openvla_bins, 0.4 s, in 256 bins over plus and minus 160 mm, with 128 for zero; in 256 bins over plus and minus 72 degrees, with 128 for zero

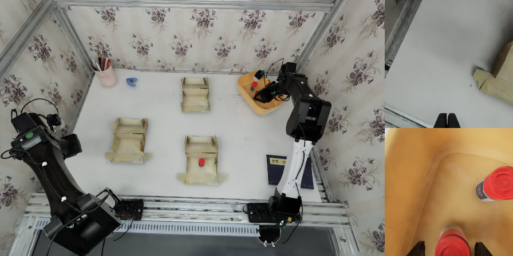R 338 -165 1024, -39 8 92, 73 -57 37, 44. L -426 77 713, -17 15 97, 91 -34 22, 0. Camera 832, 1 -51 -86

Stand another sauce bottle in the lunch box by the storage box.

128 128 129 128 128 128 89 128 128 128 128 128 128 0
